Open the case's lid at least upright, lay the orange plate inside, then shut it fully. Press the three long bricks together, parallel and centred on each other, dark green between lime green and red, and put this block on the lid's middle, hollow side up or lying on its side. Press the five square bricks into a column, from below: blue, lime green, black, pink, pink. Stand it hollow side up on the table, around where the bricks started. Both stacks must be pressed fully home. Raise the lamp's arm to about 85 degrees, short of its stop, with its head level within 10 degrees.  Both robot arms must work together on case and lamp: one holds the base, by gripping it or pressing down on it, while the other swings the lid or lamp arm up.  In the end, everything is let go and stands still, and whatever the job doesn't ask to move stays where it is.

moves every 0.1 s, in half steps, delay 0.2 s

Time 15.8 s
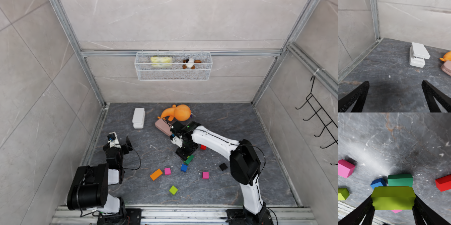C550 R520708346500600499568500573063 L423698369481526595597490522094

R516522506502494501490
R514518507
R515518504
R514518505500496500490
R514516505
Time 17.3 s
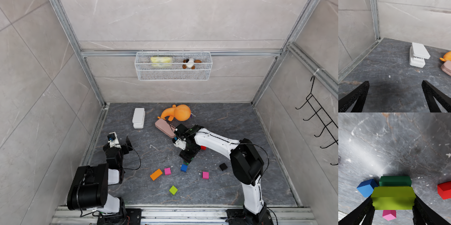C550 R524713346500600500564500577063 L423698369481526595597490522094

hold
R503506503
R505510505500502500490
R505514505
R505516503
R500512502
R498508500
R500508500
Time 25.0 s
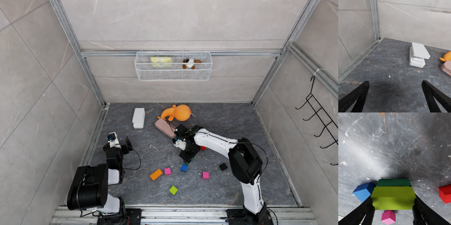C550 R524715348500600500565500576063 L423698369481526595597490522094

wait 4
R500502498
R501508498500500498490
R503514495
R504516493497500497490
R506516492
R506516490
R506516490
R506516490
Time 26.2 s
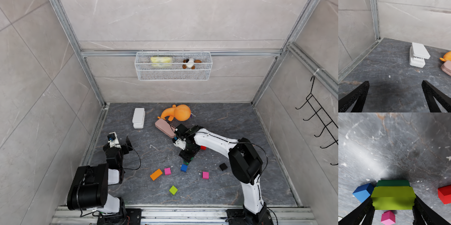C550 R524715348499600500565500576063 L423698369481526595597490522094

R506516490
R506516490
R506514490
R506514490
R506514490
R506514492
R503500497498500499490
R498484500500500500490
R498484500
R498486500
R500488500
R501492498
R501494498
R501498498
hold
R501496498
R501498496
R501496496
R501496498
R503496497
R501496498
R501496498
R503502495
R505508495498500499490
R506514492
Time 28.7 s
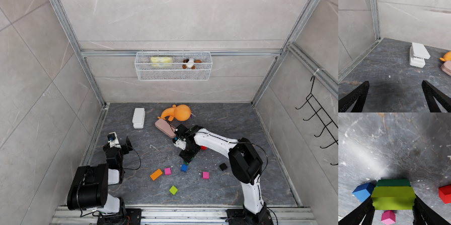C550 R524715347500600500565500576063 L423698369481526595597490522094

R506516492
R506516492
R506514492
R506514492495500495490
R508514490495500495490
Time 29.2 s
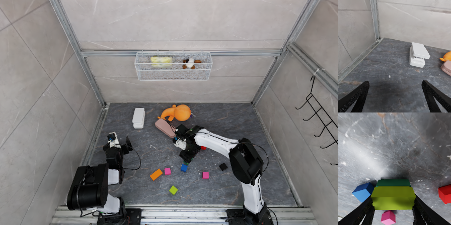C550 R524715347499600500565500576063 L423698369481526595597490522094

R506514492495500495490
R506514492
R506514492
R506514492
R506514492
R506514492
R520514479489500490490
R533514465484500485490
R533514465484500485490
R531514466484500485490
R521520476489500488490
R510526489492500494490
R517536484489500490490
R521548478486500487490
R528560471482500484490
R533570465479500480490
R536576460476500479490
R538578460476500479490
R539576458476500477490
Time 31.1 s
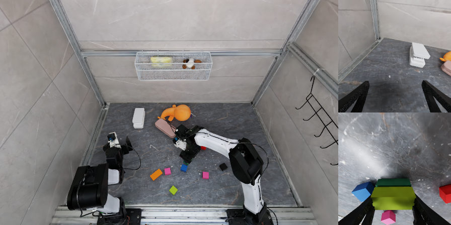C550 R525716347500600499565500576063 L423698369481526595597490522094

R542580453475500475490
R544584452473500476490
R547586449473500474490
R547590449471500474490
R551594446471500472490
R551594446471500472490
R551594446471500472490
R549592447471500472490
R549592447471500472490
R549592447471500472490
R549590447471500474490
R549588447471500474490
R549590447471500474490
R549592447471500472490
R536568460479500480490
R523540476487500489490
R510518489495500495490
R497494503503500503490
R500466502
R500434502
R500400533502494500490
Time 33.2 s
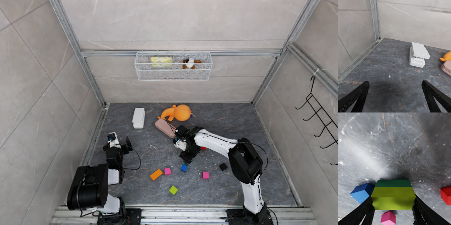C550 R525716347500600499565501576063 L423698369481526595597490522094

R494372569505486503490
R504374602505478503490
R525400603497472497490
R559450572491466490490
R579484545489462488490
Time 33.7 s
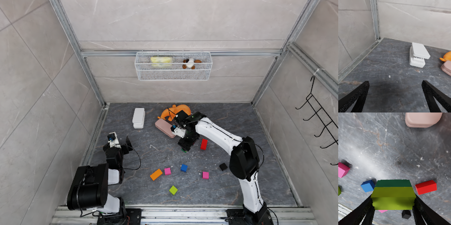C550 R522696364495600506560499580063 L423698369481526595597490522094

R590500523487460489490
R558494519494468493490
R553508514500472498490
R550520504502476500490
R553524499502478501490
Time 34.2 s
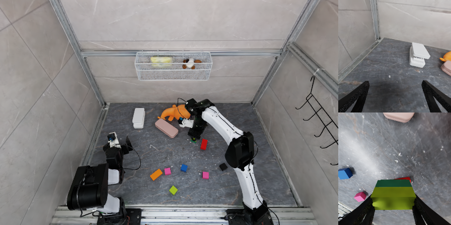C550 R538699372502600497545502589063 L423698369481526595597490522094

R548500511510480506490
R527472524519486510490
R516468523519488510490
R509474518516490508490
R511482512512492507490
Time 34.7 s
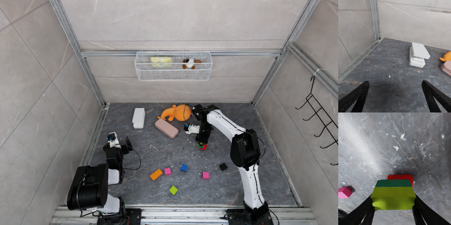C550 R546707371503600494538504593063 L423698369481526595597490522094

R513482511512494505490
R513478511512494505490
R510472514514494507490
R511476512512496505490
R513480511509496504490
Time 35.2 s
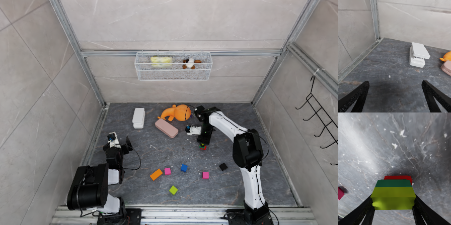C550 R548710371502600496533503594063 L423698369481526595597490522094

R513482509509498504490
R510482508507498502490
R508482506507500502490
R508482506
R508482506
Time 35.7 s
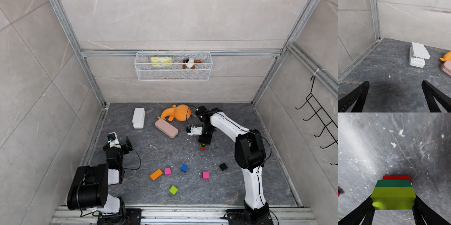C550 R549710371501600498531502595063 L423698369481526595597490522094

R508480506
R508480506
R507482504
R503482503
R498482500
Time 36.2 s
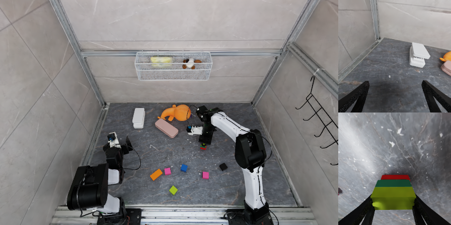C550 R550710372501600499532501595063 L423698369481526595597490522094

R494484501
R494488501
R496496499
hold
hold
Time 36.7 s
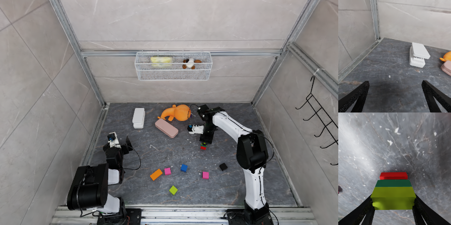C550 R550708372500600500532499595063 L423698369481526595597490522094

R500504500
R502510501
R502510501
R502514500
R501516498
R501514498
R500510500
R500506502
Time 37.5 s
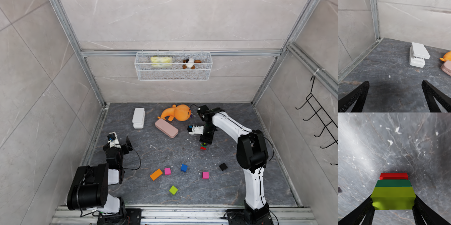C550 R550709372500600500532500595063 L423698369481526595597490522094

R500506502
R500506500
R500506500
R500504500
hold
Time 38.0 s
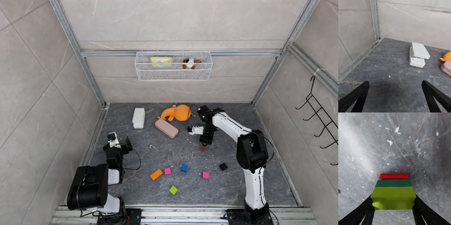C550 R550710372500600501532499595063 L423698369481526595597490522094

R502504500
R502504500
R502504500
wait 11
R500506500
R500508500
R501512498498500499490
R503516495496500499490
R502518493495500497490
R502518493
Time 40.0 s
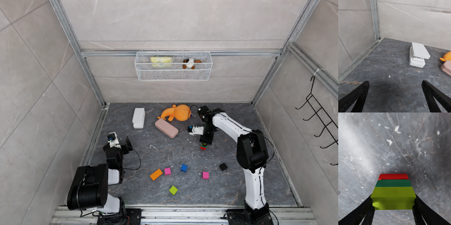C550 R551711372500600500532500595063 L423698369481526595597490522094

R502518493
R502518493
R502518493
R502518493
R502518493
R502518493
R502516493
R502516493
R502516493
R504524491491500496490
R505532486488500495490
R509544479484500494490
R512558472479500491490
R514568466475500490490
R517578459472500488490
R518584456470500487490
R519590452468500487490
R521594450466500486490
R522592445466500486490
R523596443463500484490
R525602440463500484490
R526606436461500483490
R524604439461500483490
R525602440463500484490
R525602440463500484490
R525602440463500484490
R525602440463500484490
R523602441463500484490
R525602440463500484490
R525602440463500484490
R526606438461500483490
R525612434461500483490
R527616432459500483490
R530622429458500481490
R528622429458500481490
R528622429458500481490
R528622429458500481490
R530622429458500481490
R528622429458500481490
R528622429458500481490
R528622429456500482490
R528622429456500482490
R528620429458500481490
R528618429458500481490
R528618429458500481490
R528622429456500482490
R528620429458500481490
R528620429458500481490
R528618429458500481490
R530622429456500482490
R530622429456500482490
R528620429458500481490
R528620429458500481490
R528620429458500481490
R530622429456500482490
R530622429456500482490
R528620429458500481490
R528618429458500481490
R528620429458500481490
R530622429456500482490
R528622429456500482490
R528620429458500481490
R520586448470500487490
R512552466482500492490
R505524486491500496490
R497494505502500500490
R498498500500500498519
